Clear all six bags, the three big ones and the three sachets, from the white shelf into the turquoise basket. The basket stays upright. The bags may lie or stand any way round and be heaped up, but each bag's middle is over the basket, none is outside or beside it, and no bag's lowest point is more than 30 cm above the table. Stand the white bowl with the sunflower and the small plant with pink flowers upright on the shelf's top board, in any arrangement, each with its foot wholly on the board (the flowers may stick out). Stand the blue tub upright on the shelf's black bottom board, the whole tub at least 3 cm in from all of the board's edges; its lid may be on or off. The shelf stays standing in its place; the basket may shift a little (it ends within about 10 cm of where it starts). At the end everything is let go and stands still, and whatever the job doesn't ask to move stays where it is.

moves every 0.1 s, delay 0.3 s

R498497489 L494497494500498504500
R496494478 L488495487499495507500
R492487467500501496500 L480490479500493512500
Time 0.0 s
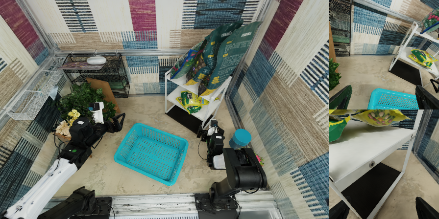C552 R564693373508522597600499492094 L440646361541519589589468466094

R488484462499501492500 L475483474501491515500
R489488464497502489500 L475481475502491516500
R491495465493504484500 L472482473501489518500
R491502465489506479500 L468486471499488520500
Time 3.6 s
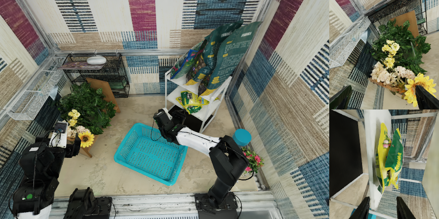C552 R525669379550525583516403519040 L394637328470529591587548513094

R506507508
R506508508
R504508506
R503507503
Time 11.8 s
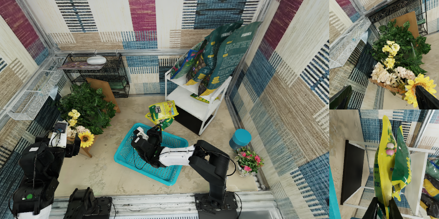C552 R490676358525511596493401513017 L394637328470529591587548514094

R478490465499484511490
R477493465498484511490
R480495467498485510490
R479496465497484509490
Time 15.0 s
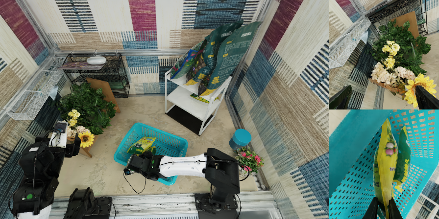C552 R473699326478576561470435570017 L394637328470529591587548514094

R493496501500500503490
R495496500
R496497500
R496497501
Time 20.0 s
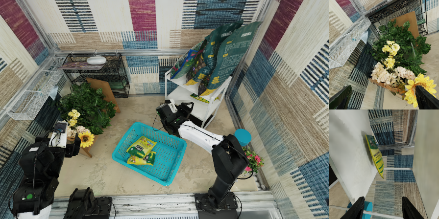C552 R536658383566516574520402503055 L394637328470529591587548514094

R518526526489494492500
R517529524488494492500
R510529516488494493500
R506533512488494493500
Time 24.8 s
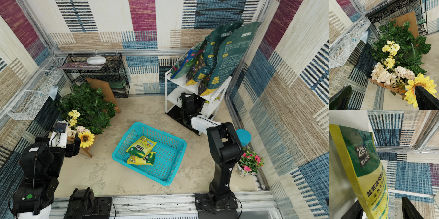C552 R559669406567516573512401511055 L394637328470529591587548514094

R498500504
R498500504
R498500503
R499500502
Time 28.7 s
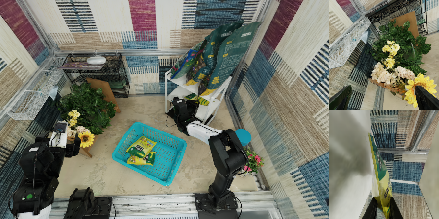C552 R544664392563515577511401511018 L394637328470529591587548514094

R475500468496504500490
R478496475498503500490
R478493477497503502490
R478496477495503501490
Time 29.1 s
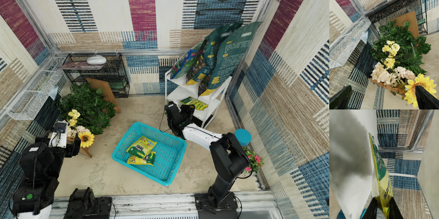C552 R536665384561519577513402513018 L393637328470529591587548514094

R471497476492502501490
R476506480492502497490
R480516474489500495490
R483520469487498494490
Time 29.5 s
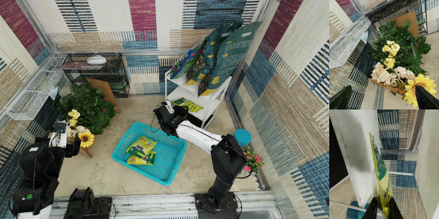C552 R525658379558524578523404513018 L394637328470529591587548514094

R478516465487496496490
R480511473490497496490
R484513471491496496490
R487517468490495495490
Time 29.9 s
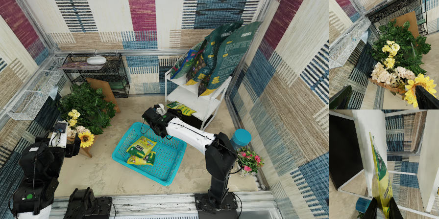C552 R515660370552533578526406522018 L393637328470529591587548514094

R485519462490493494490
R489517467491494493490
R491515466491494494490
R493512465492495495490
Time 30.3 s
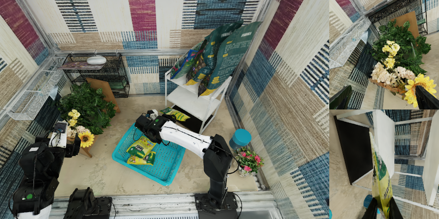C552 R508663363546539580528409529018 L394637328470529591587548514094

R491512460492493495490
R494508466493494495490
R495508466493494495490
R496507466493494495490
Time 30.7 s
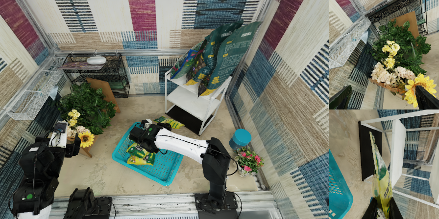C552 R501667352538546580528412538018 L394637328470529591587548514094

R493509461493493495490
R496508467494494494490
R497514469492494494490
R499520471491495495490
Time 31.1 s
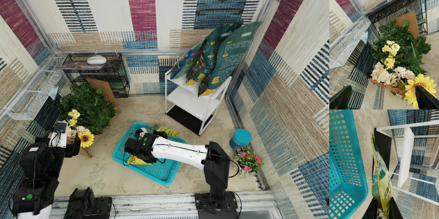C552 R495670342529553580527415546018 L394637328470529591587548514094

R497525468489493495490
R497519475492495496490
R500526484491497497490
R505533492490499497490
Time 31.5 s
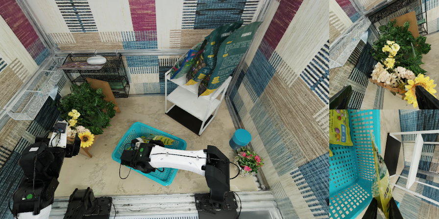C552 R491675332522560577525420555018 L394637328470529591587548514094

R507540495489498497490
R506533496490498496490
R505527498492499497490
R503522499494499497490
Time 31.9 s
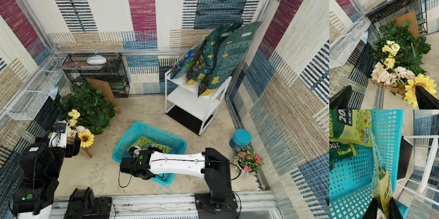C552 R490686328517569570526428564018 L393637328470529591587548514094

R506522499495499495490
R508520499496499494490
R509515500497499493490
R509514500498499492490
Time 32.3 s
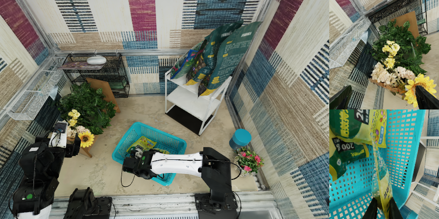C552 R488692327514573567528433568018 L393637328470529591587548514094

R510514499498499492490
R511517499498500491490
R511518498498500491490
R511519498498500491490
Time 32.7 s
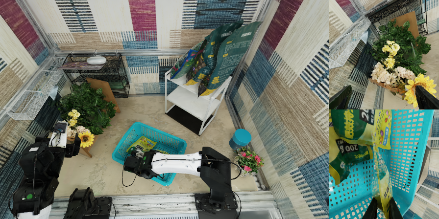C552 R488694328513574566529434569018 L393637328470529591587548514094

R511520497498499490490
R511519497497499490490
R511517496496499490490
R511517496496499489490
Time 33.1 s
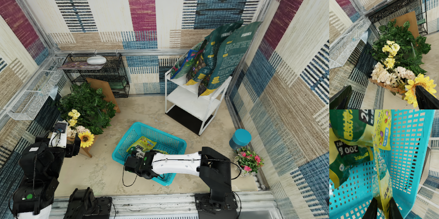C552 R488696328512573567530433568018 L393637328470529591587548514094

R511516495496499489490
R511516495496499489490
R511515496496499490490
R510514495496500491490
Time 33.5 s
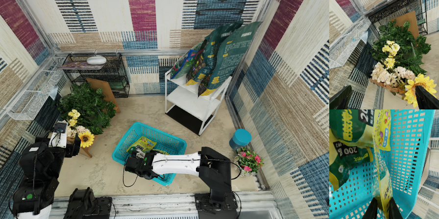C552 R488696329512573567530433568017 L393637328470529591587548514094

R509511494495499492490
R509509494495499494490
R508507494495499495490
R507505494495499496490
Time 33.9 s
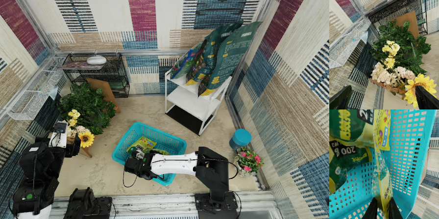C552 R489698329515571568527431567017 L393637328470529591587548514094

R507505495496499496490
R506505495496499496490
R506504496497500496490
R506504496497500497490
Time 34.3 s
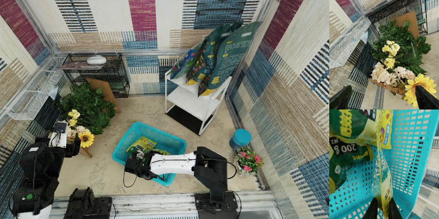C552 R489698329516572567527431567017 L393637328470529591587548514094

R504503496498500497490
R502502497
R501501498
hold
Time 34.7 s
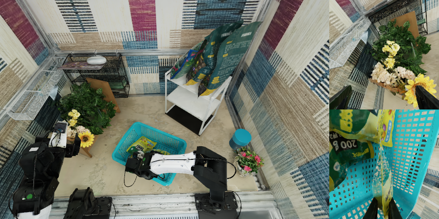C552 R491699329518573566524432569016 L393637328470529591587548514094

R498500499
R498499499
R498499499
R498499500
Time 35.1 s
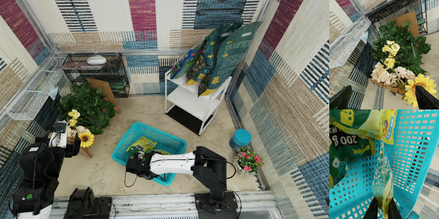C552 R491700328519573565524432569016 L393637328470529591587548514094

R498499500
R497499500
R497499500
R497497499501500502527
R497496498501500502527
R495487496502500502523
R490472503508501505500
R485450502511502508500
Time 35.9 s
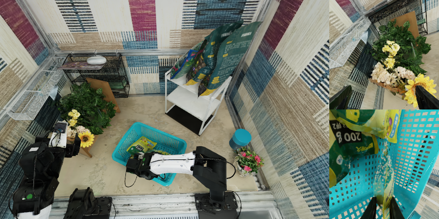C552 R493702324521578559520438576042 L393637328470529591587548514094

R480434499514502512500
R483424507518501519500
R491421516522500524500
R497420527526500528500
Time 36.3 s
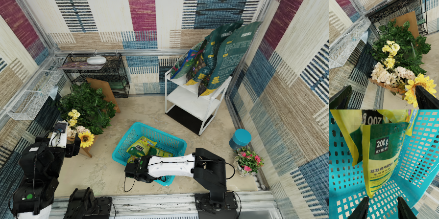C552 R491697319523579557516439578043 L393637328470529591587548514094

R496420533529500531500
R494424535530499531500
R491425536530499532500
R490422537531500534500
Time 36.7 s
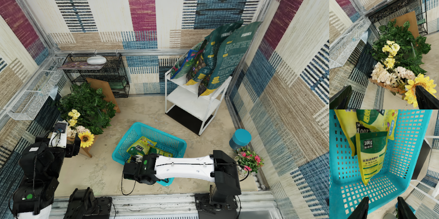C552 R493678319506576565524436573043 L393637328470529591587548514094

R489433533527502529500
R491430533527503529500
R493426533527504531500
R496434530524506528500
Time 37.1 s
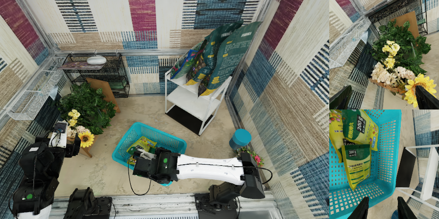C552 R492667322487567573529432567043 L393637328470529591587548514094

R498424531524506531500
R499419531525506533500
R502429528522508530500
R504422527523507532500
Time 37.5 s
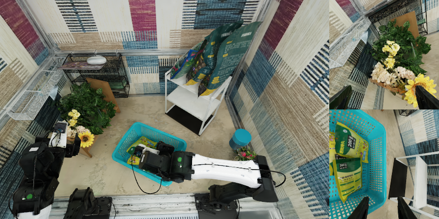C552 R491658326474556579535430562043 L393637328470529591587548514094

R505417528523507535500
R507426526520508531500
R509419525520508534500
R508429520517508530500
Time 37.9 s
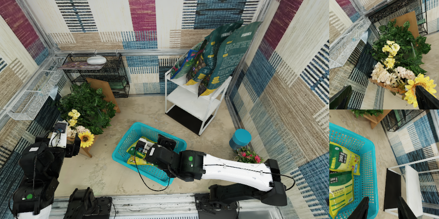C552 R490650330465544582541428556043 L393637328470529591587548514094

R513426524518510533500
R517420527519511537500
R518426524517512534500
R521422525517514537500
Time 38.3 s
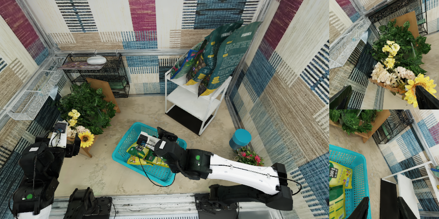C552 R489641333457532584548429552043 L393637328470529591587548514094

R521431519514514533500
R525429524515516536500
R529431528515520537505
R532432533515524539505
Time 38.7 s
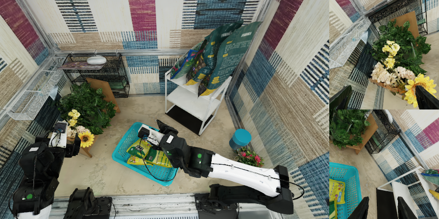C552 R488633338454519587559433545043 L393637328470529591587548514094

R534436534514527540505
R538438533513529541500
R539442524511525537500
R542439523511526539500
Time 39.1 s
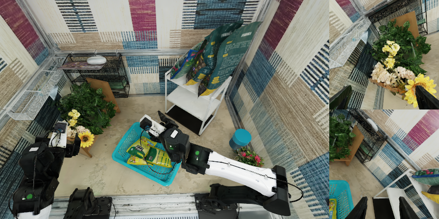C552 R488627345460506592572440535048 L393637328470529591587548514094

R541440515511522535500
R543438519512525538500
R545440521512527539505
R543444518511524537505
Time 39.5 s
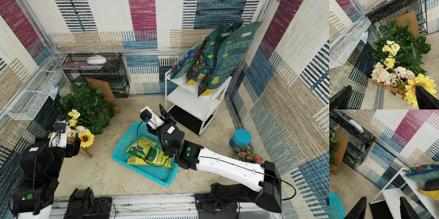C552 R489624352472498596583449523049 L393637328470529591587548514094

R545445518511525538500
R548445518511527540500
R549443522512530543500
R551446522512530544505
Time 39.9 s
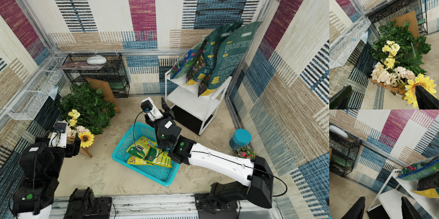C552 R490620358484492598590458511054 L393637328470529591587548514094

R552449520512530544505
R553450518513530544505
R552452517513530543500
R552457515513530543500
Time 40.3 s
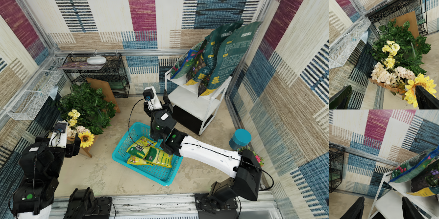C552 R494612369508486599597478489058 L393637328470529591587548514094

R552461514512530542500
R552464512512529542505
R551467511512529542505
R552472510511525537500
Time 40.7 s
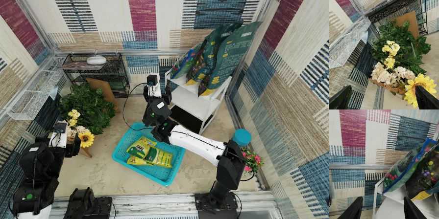C552 R497606378529483594595496471060 L393637328470529591587548514094

R551478509509521533500
R549484505507517528500
R544485503507514525500
R535489499506512521500
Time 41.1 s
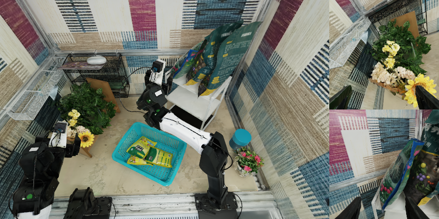C552 R503600386548485587587517455064 L393637328470529591587548514094

R531492499506511518500
R530493498506510517500
R532491497507510517500
R534487496508510517500
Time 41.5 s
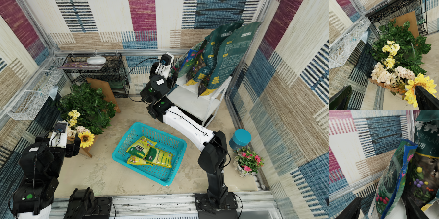C552 R507598391553489584584523451064 L393637328470529591587548514094

R533483495509509517500
R532481495509509516500
R530481493510509516500
R528481491510509516500
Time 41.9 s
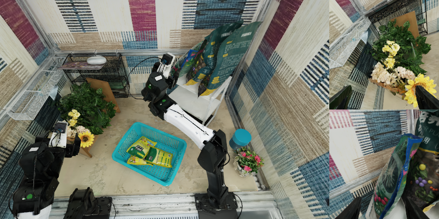C552 R509600393554491584583523449064 L393637328470529591587548514094

R527483490510509515500
R526482489510509515500
R526482489510509515500
R527482489510509515500
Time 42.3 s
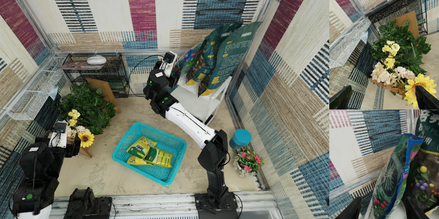C552 R510600394553492584583523449064 L393637328470529591587548514094

R525483488509509515500
R520486488508508512500
R514489489506506510500
R509492492504503506500
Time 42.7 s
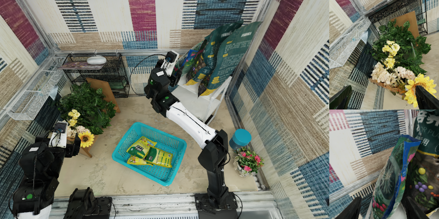C552 R514598394557492582579530447064 L393637328470529591587548514094

R506494495503502503500
R503495496
R502496497
R501498499
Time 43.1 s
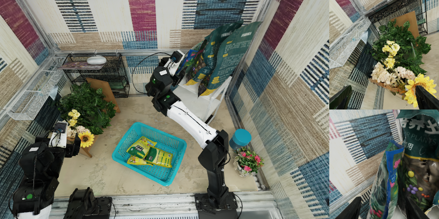C552 R516597392561493579575537445064 L393637328470529591587548514094

hold
hold
hold
hold
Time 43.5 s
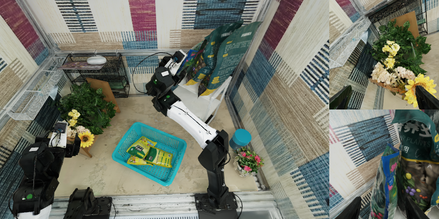C552 R517595392562492578574540445064 L393637328470529591587548514094

hold
hold
hold
R506496508
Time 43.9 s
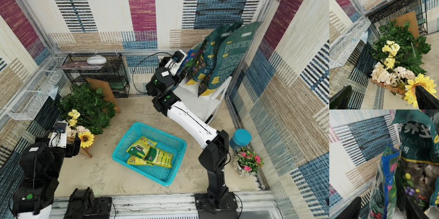C552 R517595391562492578574539445064 L393637328470529591587548514094

R514490515501500499500
R522487524
R523488528
R511498527
R501512531497498498500
R495520532495498497500
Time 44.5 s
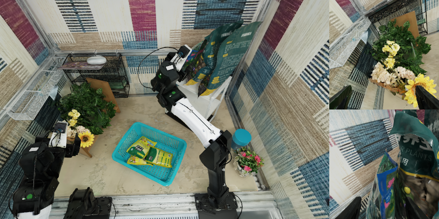C552 R526588395564490576573541445064 L393637328470529591587548514094

R495520531496498497500
R499516527497498498500
R499513520
R498511517
